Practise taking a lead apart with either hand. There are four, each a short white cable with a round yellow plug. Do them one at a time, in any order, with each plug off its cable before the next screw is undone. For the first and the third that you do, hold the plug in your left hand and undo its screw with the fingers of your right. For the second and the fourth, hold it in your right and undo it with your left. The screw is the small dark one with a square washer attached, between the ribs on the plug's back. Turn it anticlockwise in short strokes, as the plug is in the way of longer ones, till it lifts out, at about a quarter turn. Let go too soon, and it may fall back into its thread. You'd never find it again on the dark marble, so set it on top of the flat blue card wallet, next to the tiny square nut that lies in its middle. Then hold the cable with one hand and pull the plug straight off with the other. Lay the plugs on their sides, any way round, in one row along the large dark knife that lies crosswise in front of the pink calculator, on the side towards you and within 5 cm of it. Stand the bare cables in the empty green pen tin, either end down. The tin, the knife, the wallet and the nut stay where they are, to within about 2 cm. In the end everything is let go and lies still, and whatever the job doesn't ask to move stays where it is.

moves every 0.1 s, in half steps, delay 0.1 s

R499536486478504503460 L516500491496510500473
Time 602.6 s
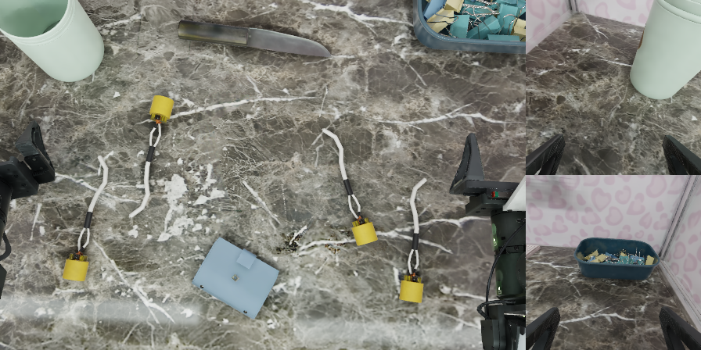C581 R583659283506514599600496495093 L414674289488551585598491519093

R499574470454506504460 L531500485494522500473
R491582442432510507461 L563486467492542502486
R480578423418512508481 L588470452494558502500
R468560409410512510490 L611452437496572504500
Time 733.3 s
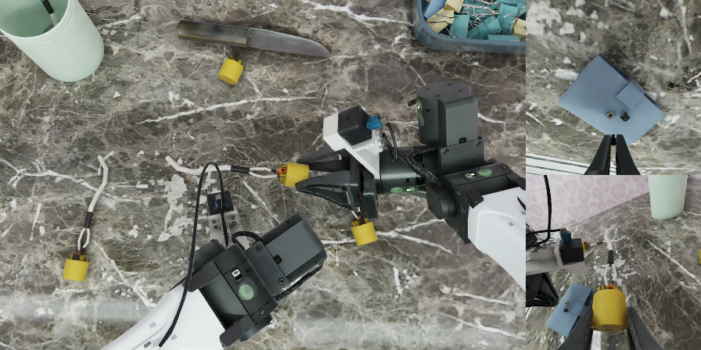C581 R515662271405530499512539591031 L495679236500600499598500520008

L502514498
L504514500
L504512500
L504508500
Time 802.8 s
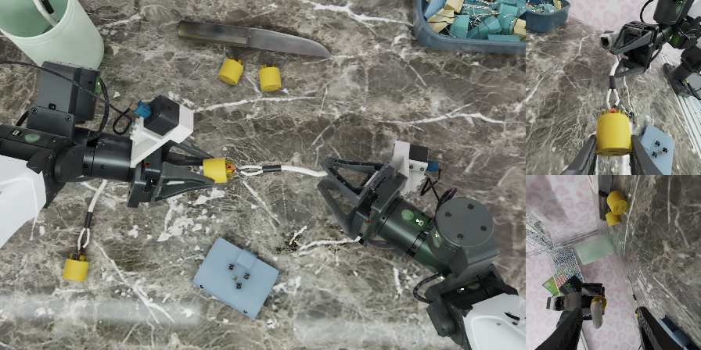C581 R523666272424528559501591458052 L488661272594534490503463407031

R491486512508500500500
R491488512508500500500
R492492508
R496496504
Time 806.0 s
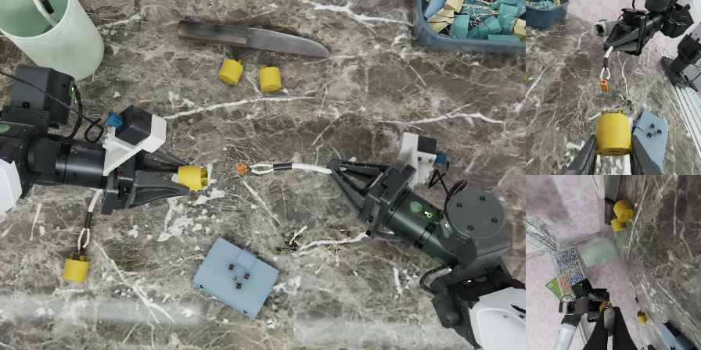C581 R526664275425526560500592460005 L480661270593535489502465406031

R506496494 L492504502494498496490
R506496494 L494504502494498496490
R506496494 L494504502494498496490
R504494496 L494504502494498496490
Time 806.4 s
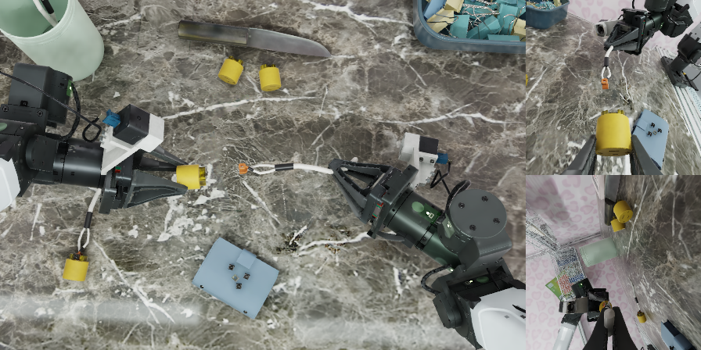C581 R526665275425526560501592460005 L480661270593535489502465406031

R502494498 L494502502
R500496500 L496498502
L500494500
L502494500
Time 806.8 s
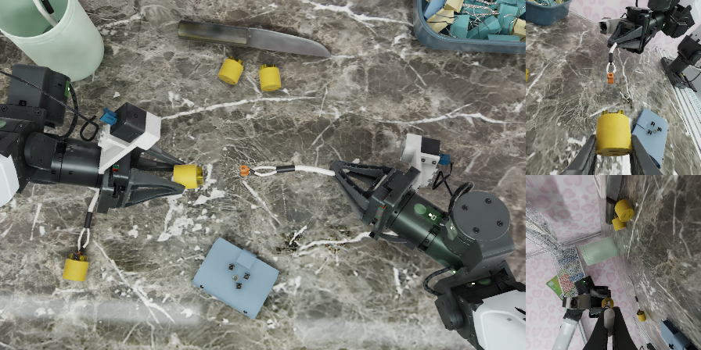C581 R527664274424526560501592461005 L479662270593534489503463407031

hold
hold
hold
hold
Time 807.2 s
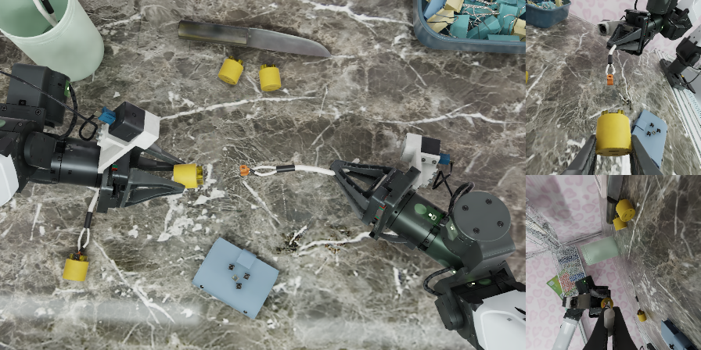C581 R527664275424525560500592462005 L479662270594533489503463407031

R510498500502498498496 L499504526504488506490
R518494499506496498496 L500508552508478510490
R548486506512498497496 L496512584513458517490
R570482509514500497496 L491512607517440525490
R587478514516504497496 L486510627521422531490
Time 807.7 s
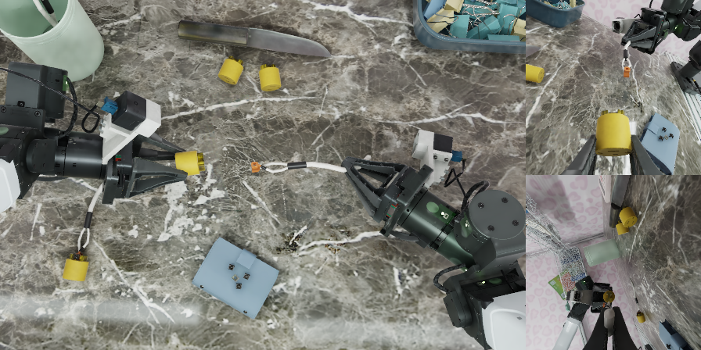C581 R532663276425524562501594465005 L479665276593537498513463408031

R589476516518506497496 L483508647528410533490
R567484511512504499496 L483514651530406535490
R548490508508502500496 L481516653530404535490
R518494501 L479524651530406533490
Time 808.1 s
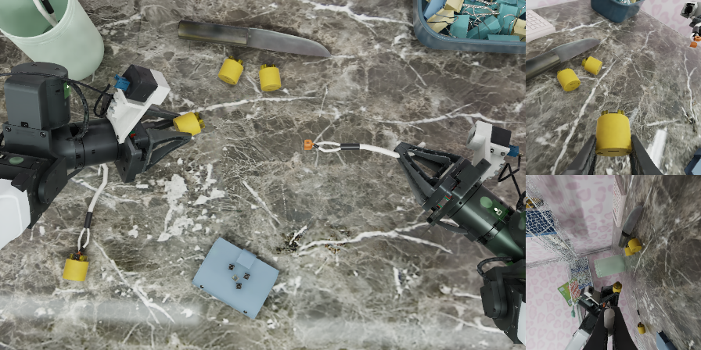C581 R548660280431519569499596472005 L478670291580551531549474417031

R502496498 L477536647527408531490
R496498498 L480550633523420525490
R496498500 L484542621525430521490
L487524599527448513490
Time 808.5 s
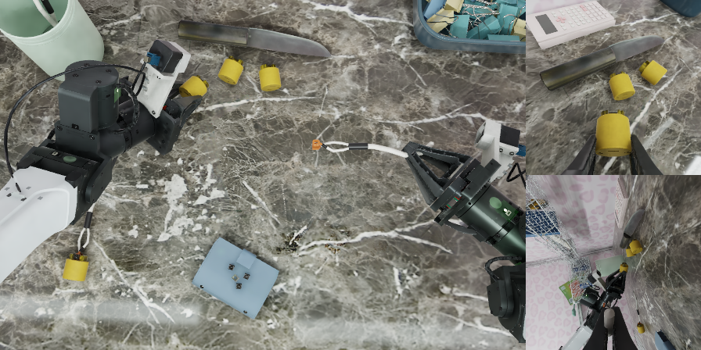C581 R550659280430518569499596474005 L479682307555561556577489437031

L492514576524462507490
L493500556522472503490
L492502540516480501490
L491504526512482501490
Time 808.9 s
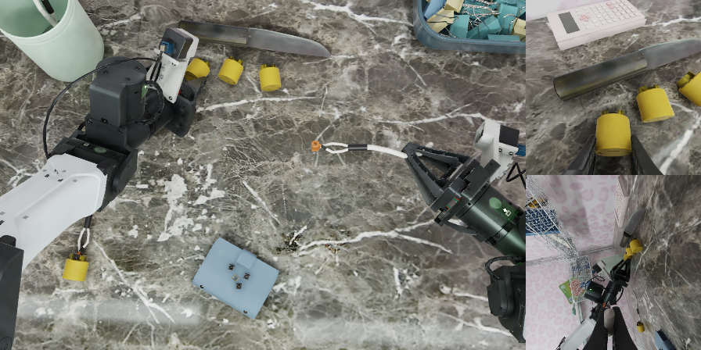C581 R550659279430518569499597474005 L479687315546560566584496446031

L491506520508486502490
L491506516506486504490
L491506514506486504490
L491506512506486504490
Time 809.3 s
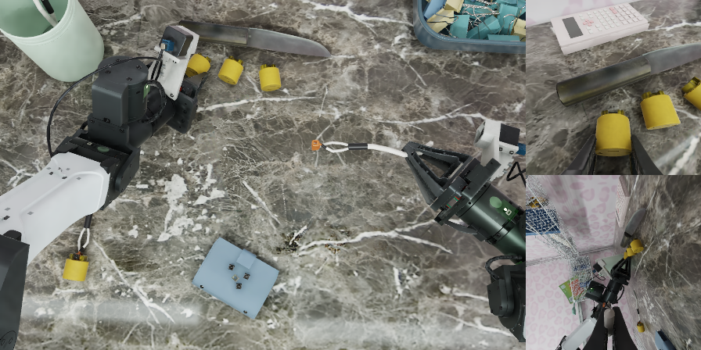C581 R550658280430518569499597474005 L479687317545558568585497447031

L491506512506486504490
R500504498 L491506512504488502490
R500504498 L490506510504488502490
L490506506502490502490
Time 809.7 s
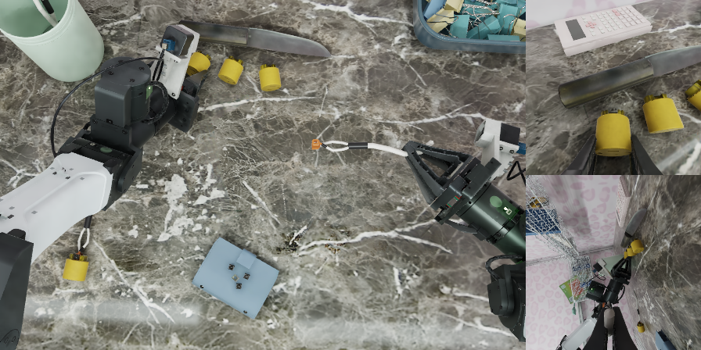C581 R550658280430518569499597474005 L479687318543557570586498449031

L492506502500494502490
L492506500
L494506498
L494506498
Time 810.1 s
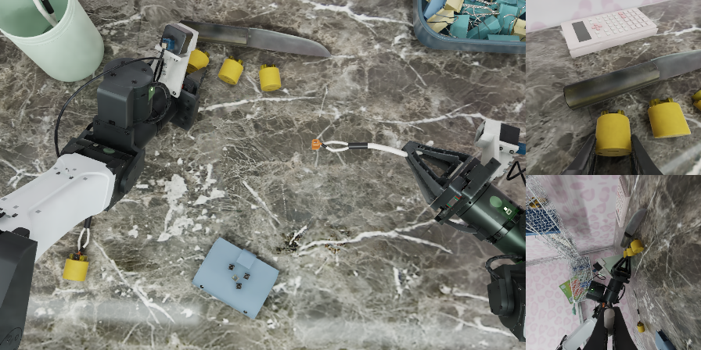C581 R550658280430518569499597474005 L479687318541556572587499451031

L494506498
L496506496
L498504496
L500504496
L498506496
L500504496
L500504496
L500504496
L498504496
L500504496
L500504496
L500504496
L500504496
L500504496
L500504496498500500514
L500504496498500500514
L500504496498500500513
L502488506
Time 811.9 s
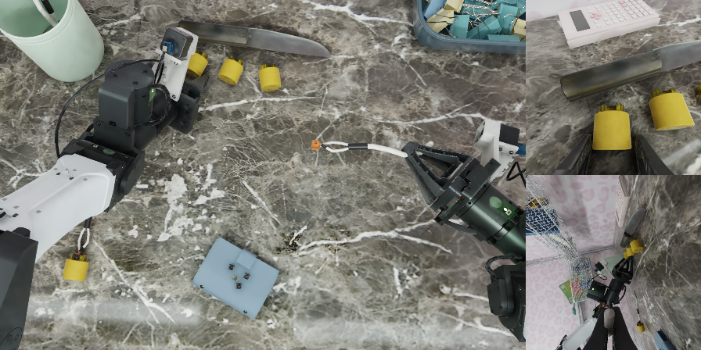C581 R550659280429518569499597474005 L478689317540559570587498451043

L504484510508500498500
L504484510508500498500
L502478504504500500500
L498472498500500500500
L493434486500496494500
L487396473498494490500
L516374451490486462500
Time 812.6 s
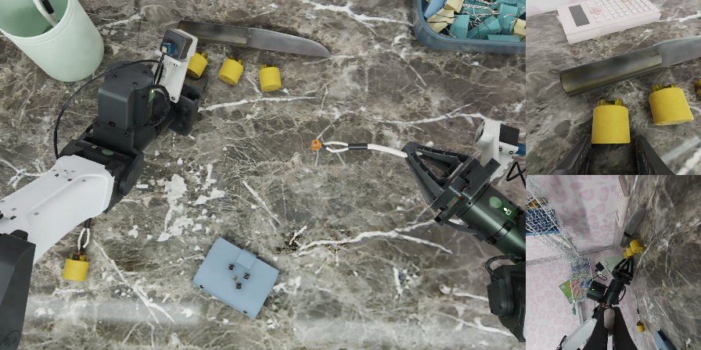C581 R550659280429518569499597474005 L477689315539562568588497452043

L549360444485478437500
L573384434476474421500
L595412425468476411500
L597426425464476408500
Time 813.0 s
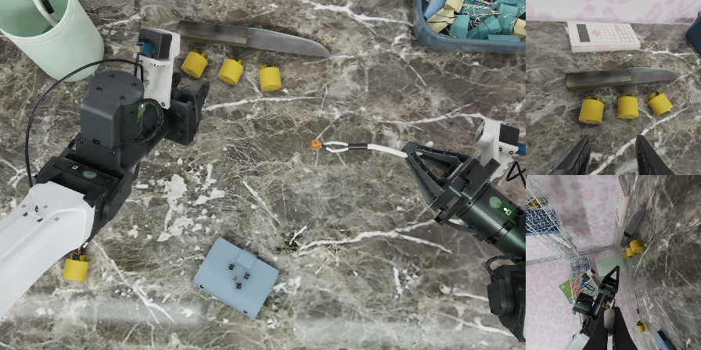C581 R550659280429518569499597474005 L482674306546557568589472464043

L593418434466474406500
L589404442471472401500
L592394446475470399500
L592392446475470397500
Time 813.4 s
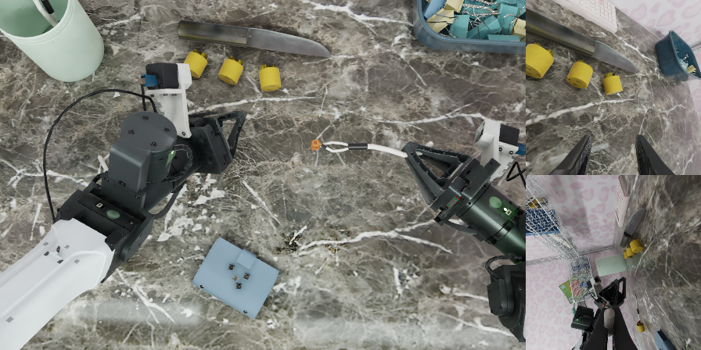C581 R550659280429518569499597474005 L495671293558552563574434487043

L588392448473468397500
L584394448473468399500
L582392448475468401500
L576400450478472411500
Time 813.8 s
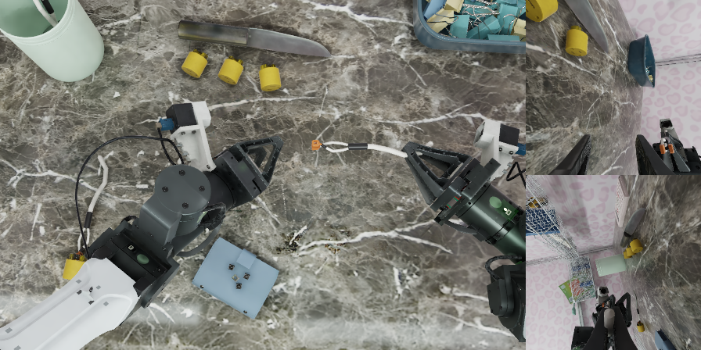C581 R550659280429518569499597474005 L509666281567539563542410511043

L570408453482474421500
L552426465489482440500
L537446476494488458500
L516460493499492474500
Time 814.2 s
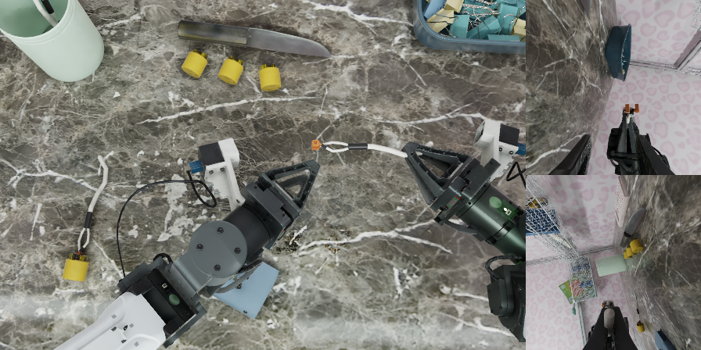C581 R550659280429518569499597474005 L521659272571525565512404524043

L506470500501494484500
L504472502503496488500
L506474500504498490500
L506474500506500490500
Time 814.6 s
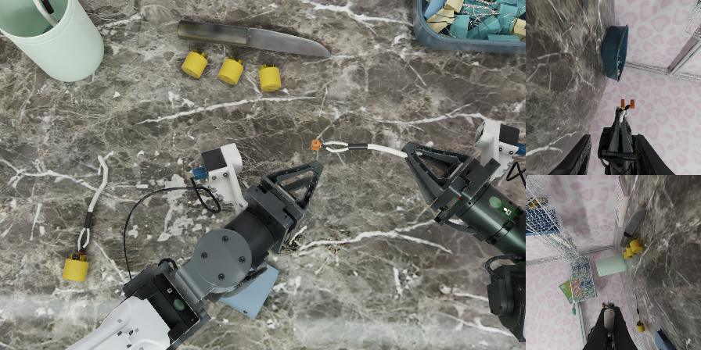C581 R550659280429518569499597474005 L521658272570523567506404527043

L508474498506500490500
L506476498506500492500
L504484498504500494500
L502490500
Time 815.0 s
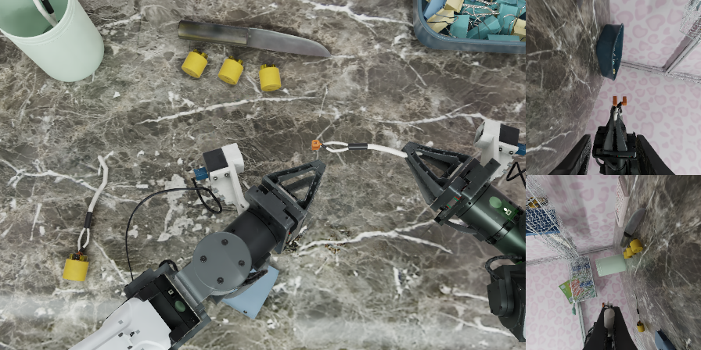C581 R550659280429518569499597474005 L522656272571520568503403525043

L500494500
hold
hold
hold
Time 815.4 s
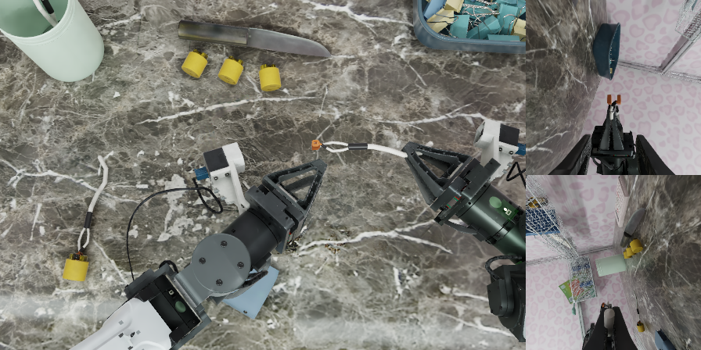C581 R550659280429518569499597474005 L522655272571518568501403525043

hold
L502500504
L504502508
L509506520
L515508529
L522508539
L522502539
L516500537
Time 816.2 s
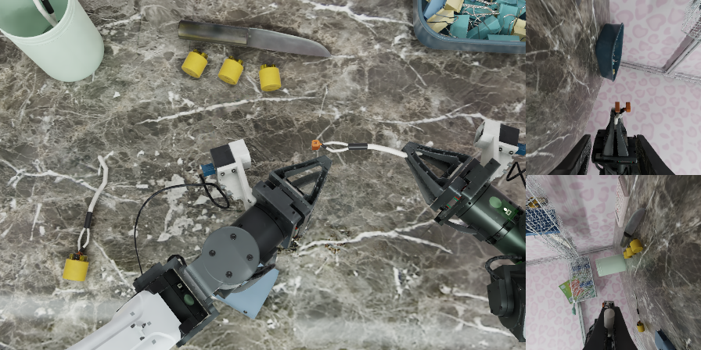C581 R550659280429518569499597474005 L525657274571519568502403525043

L512500533
L513500529
L513500527
L513502527
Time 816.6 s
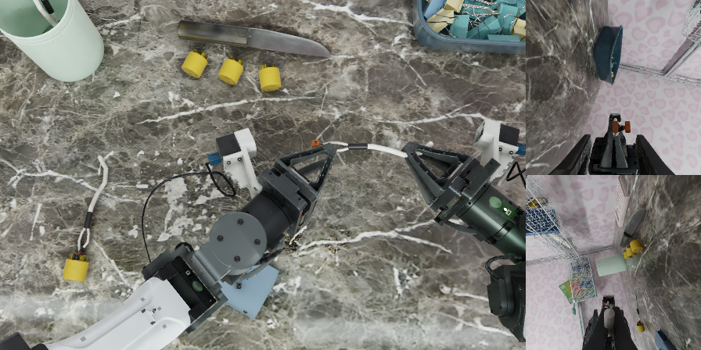C581 R550659280429518569499597474005 L526658278570519569501403525043

L509502522
L509502522
L509502522
L507500520
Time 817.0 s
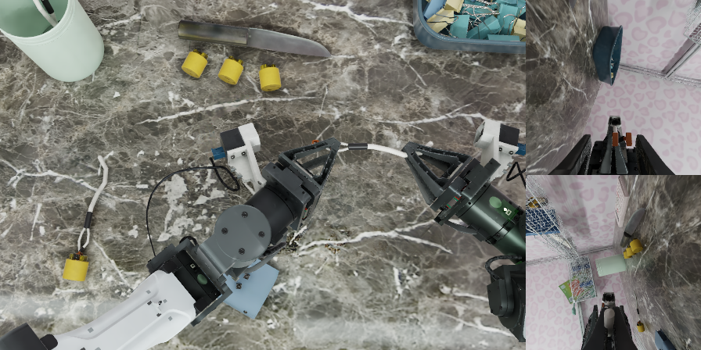C581 R550659280429518569499597474005 L527658279571518568501403525043

L505502518
L503500514
L505500514
L505500514
L503500512
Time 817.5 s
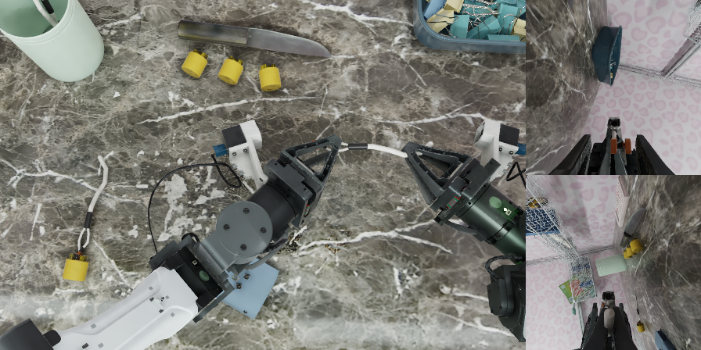C581 R550659280429518569499597474005 L528658280571518568501403525043

L502504510
L500506504
L502506500
hold
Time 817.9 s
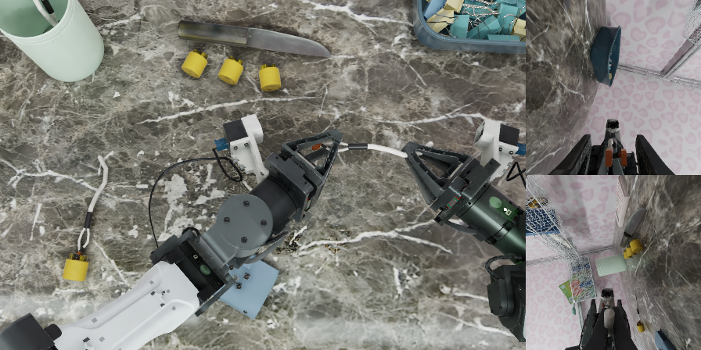C581 R550659280429518569499597474005 L528658282571518568501403525043

hold
hold
hold
hold
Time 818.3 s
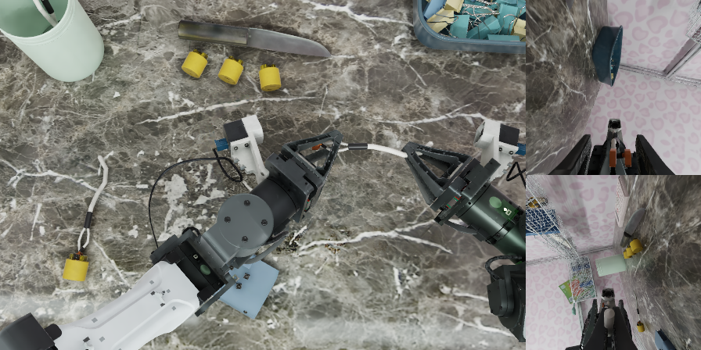C581 R550659280429518569499597474005 L528658282571519568502403525043

L500498500500500500460
L500498500500500500460
L500498500500500500478
L500498500500500500490
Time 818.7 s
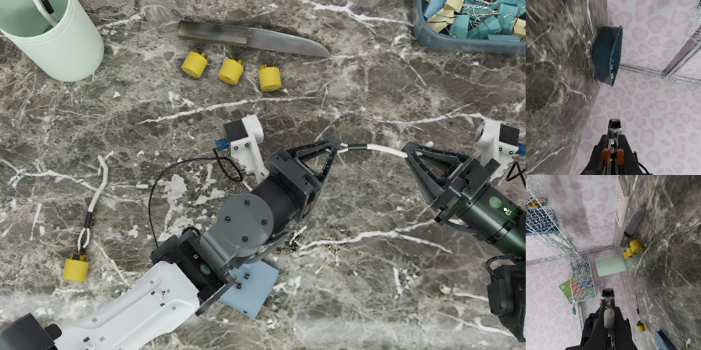C581 R550659280429518569499597474005 L528658282571519568502403525011

L500498500500500500490
L500498500500500500490
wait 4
R500500500500500500540
R500500500500500500540
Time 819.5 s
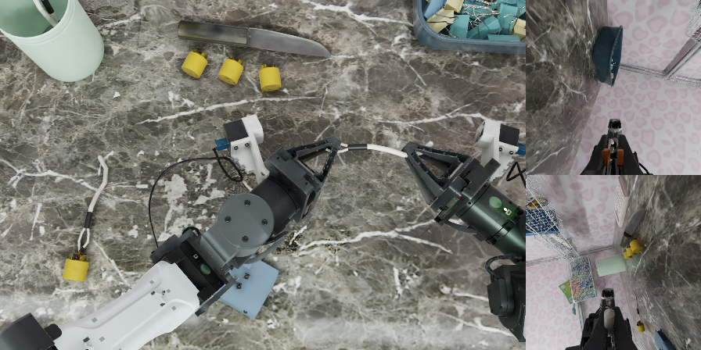C581 R550659280430518569499597474011 L528658282571519568502403525011

R500500500500500500526
L500496502
L500496502
L500496502
L490498498502502502490
L478502497502504506490
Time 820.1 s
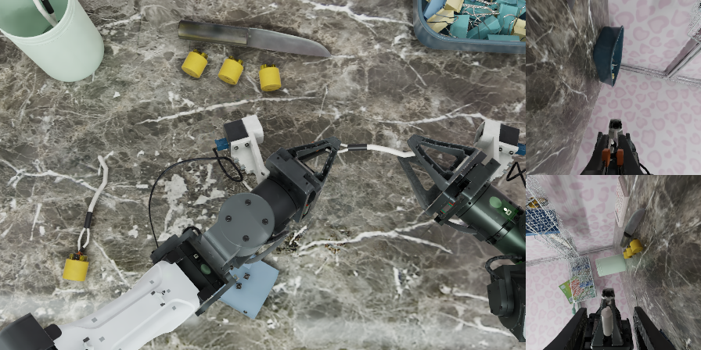C581 R550659280430518569499597474044 L528659282571519568502403525011

R505506484500496496500 L444502493503504518490
R510512467500490492500 L411502488503504530490
R522502447511484477500 L383484484506504542490
R529482433526478465500 L373468484510504552490
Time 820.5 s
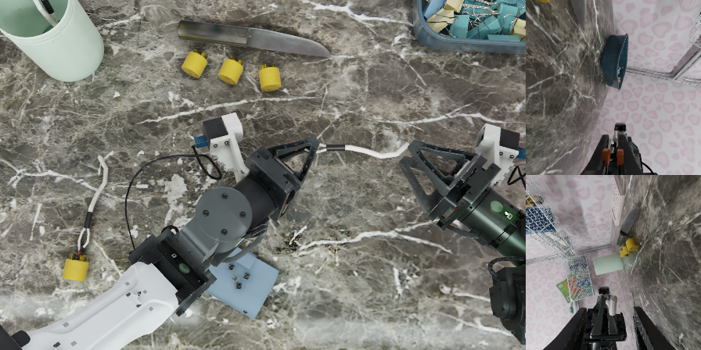C581 R551661277429520567502596473044 L519659282569525567511404525011

R515464439545468446500 L371466480513506559490
R498464448555462433500 L371474478511508566490
R476472463559458427500 L373486476509508572490
R471472475563458425500 L373494474508506576490
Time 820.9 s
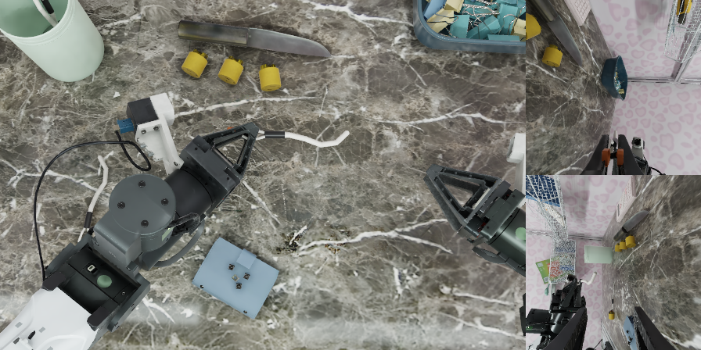C581 R555654270427524564529596498044 L499646283562532572532406514011

R465478480564458423500 L377488474508506578490
R465484482566460421500 L381472480510506578490
R469494487568462419500 L383454484514506577490
R474500491568464419500 L383452485516506577490
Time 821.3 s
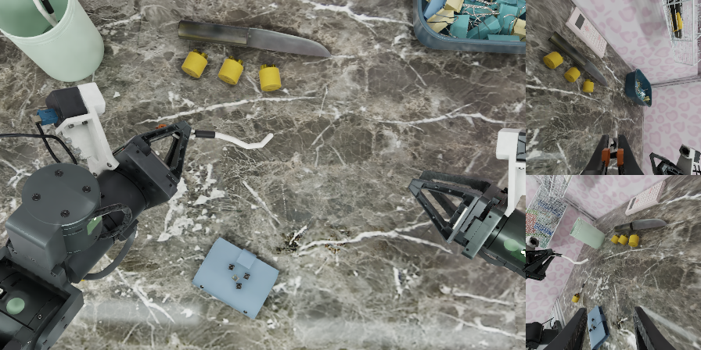C581 R549650267424532557557574536044 L480638282549545575561421507011

R476508493568466419500 L381454488516506577490
R476510493568466421500 L379456492516504579490
R476512493563468429500 L382452496516504577490
R478512497557472437500 L384446499516504577490
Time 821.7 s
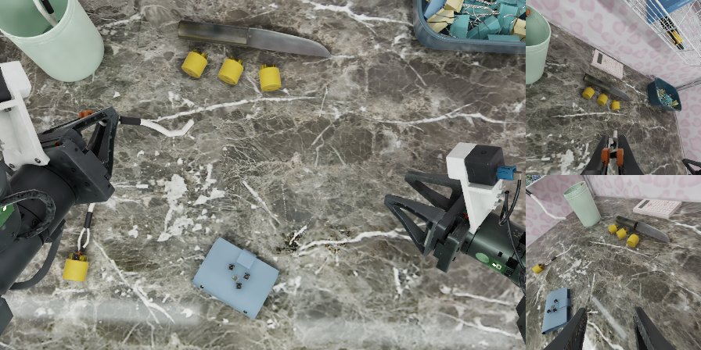C581 R543652265427542554567533566044 L462627283534550580584445498011

R484508499540480456500 L384440509515504573490
R488504497527488471500 L387436515515504571490
R496500498515496483500 L391438531513502565490
R500496498508498492500 L396444547509502562490
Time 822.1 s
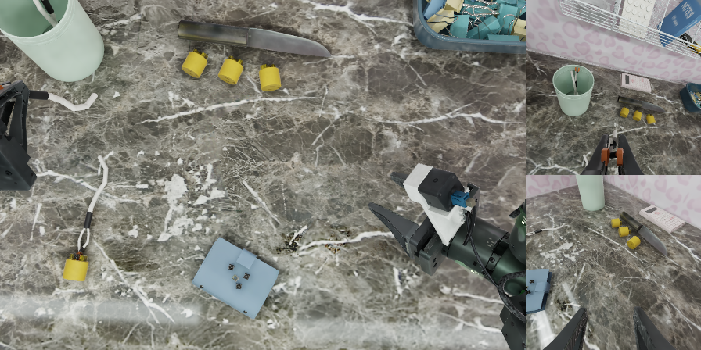C581 R540654264430547553563505578044 L443614286517549586597476494011

R502496498504500496500 L422466580498500548490
R502496496 L443480603492500534490
R502496496 L476504619485502521490
R502496496 L490522625480500511490
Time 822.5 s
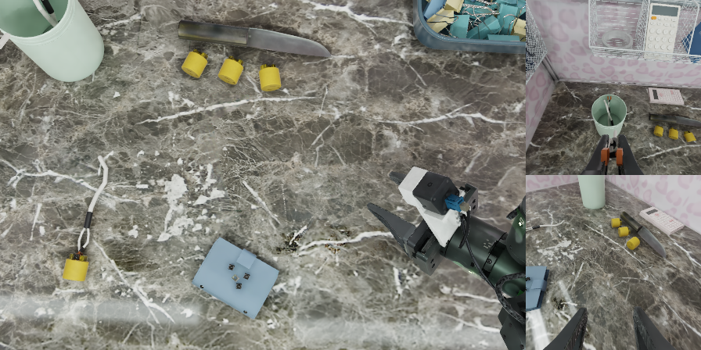C581 R539654264430548554562502579044 L430605301505549587600497495011

R502498496 L497554616478500505490
L499576606476500503490
L498614574472498503490
L496632552470498503490
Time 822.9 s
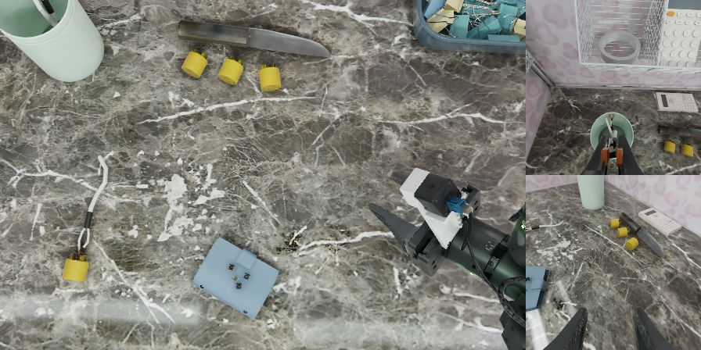C581 R540654264431547555562501578044 L430612321505557582600500494011

L495646530466498504490
L495652524464498502490
L497656522462498502490
L497656520462498502490
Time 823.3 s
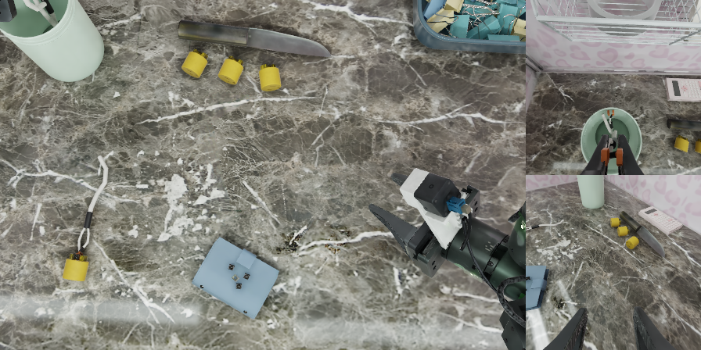C581 R540654264431548554562501578044 L431632328505569573600499494011

L495622514468498504490
L494582510478498503490
L494540506488498503490
L496520504494498502490
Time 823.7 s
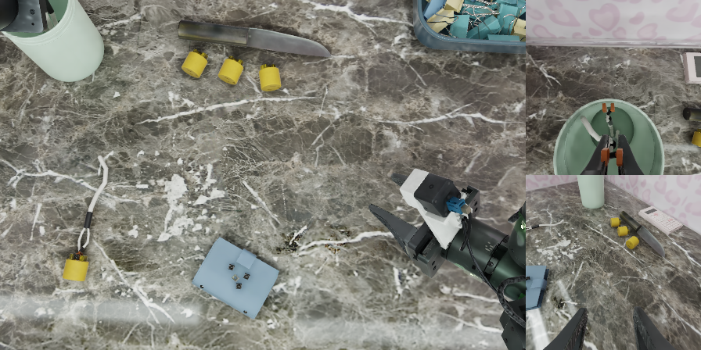C581 R540654264431548554562501578044 L431651330504579561600499494011

L496516502
L496520500494498502490
L496522498494498502490
L496522498494498502490
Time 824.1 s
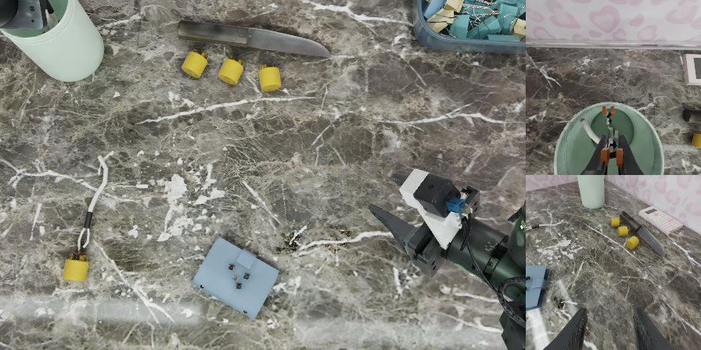C581 R540654264431548554562501578044 L431650331504579561600499494011

L496522498494498502490
L496522498494498502490
L496520498494498502490
L496514496
L496506498
hold
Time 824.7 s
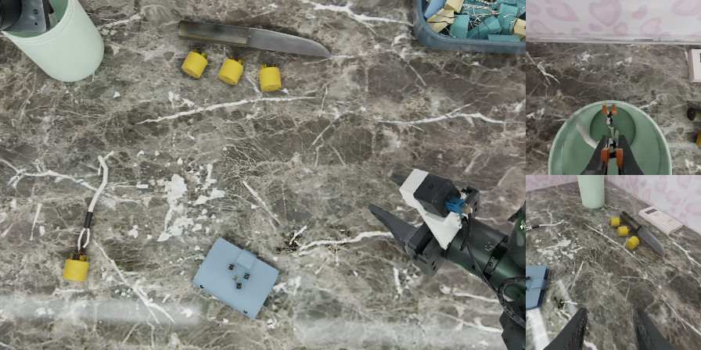C581 R540654264431548554562501578044 L430653331503580559600500495011

hold
hold
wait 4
L500500500500500498534
L500500500500500500534
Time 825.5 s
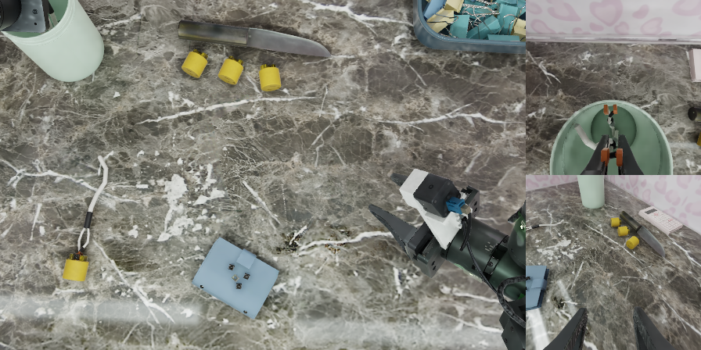C581 R540654264431548554562501578044 L430653330503581559600500495015

L500500500500500500525
hold
hold
hold
